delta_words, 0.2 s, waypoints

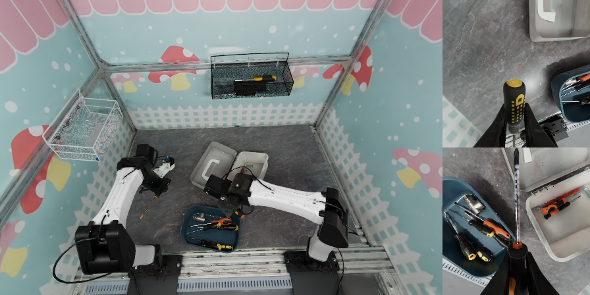R 28 743 297, -6 97 25, 74 -13 66, 24. L -258 745 371, 11 98 18, 87 0 -50, 26. Camera 890, -1 79 62, 100 1 0

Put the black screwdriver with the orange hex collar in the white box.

R right 26 up 14 away 43 tipaway 6 cw 24 tipleft 1 close 24 L right 0 tipaway 0 close 26
